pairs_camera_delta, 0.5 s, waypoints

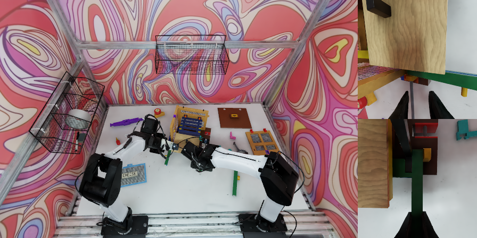R 115 228 880, 7 29 95, 98 17 -13, 14. L -74 142 928, 40 25 88, -19 96 -19, 25. Camera 905, -1 -63 -77

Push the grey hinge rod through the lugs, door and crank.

R: position x=+0 y=+0 z=+0 grip=-14 | L: position x=-8 y=-13 z=+0 rotation rx=+3.2 ry=-2.3 rz=-0.2 grip=+1
